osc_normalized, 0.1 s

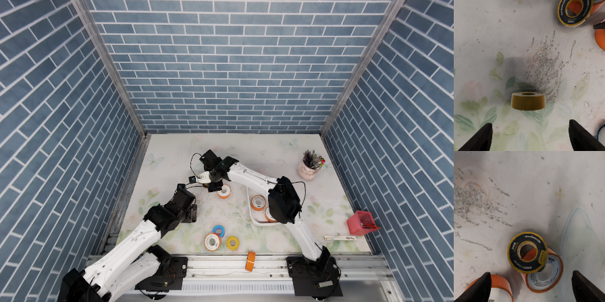R 364 129 75, 28 34 -90, 91 22 36, 81. L 200 230 98, 49 0 -87, -2 -100 -1, 81. Camera -115 50 901, 63 -1 -78, 0 -100 1

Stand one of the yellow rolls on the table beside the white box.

[-0.001, 0.008, -0.047, 0.004, 0.002, 0.007, -0.75, 0.000, 0.000, 0.000, 0.000, 0.000, 0.000, -0.75]
